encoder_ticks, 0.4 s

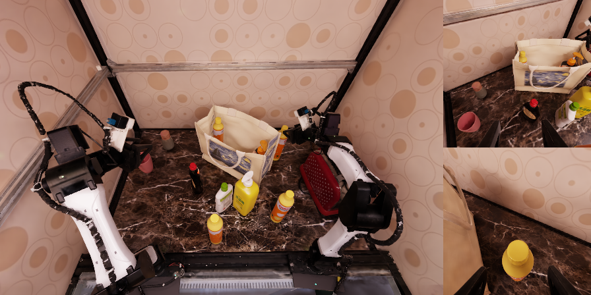R joints 0 97 83 -19 -30 -19, 495 -265 253, 76 44 -48, 50 -87 0, 67. L joints 29 68 103 -77 53 35, 255 296 434, 78 -47 -41, -51 -86 0, 47. Camera -129 60 881, 64 -1 -77, -1 -100 0
2044,3152,2990,1832,1706,1837,67,2373,2818,3220,1171,2648,2448,47

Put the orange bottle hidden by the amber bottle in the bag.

2052,3173,2992,1853,1713,1842,67,2373,2818,3220,1170,2650,2448,47
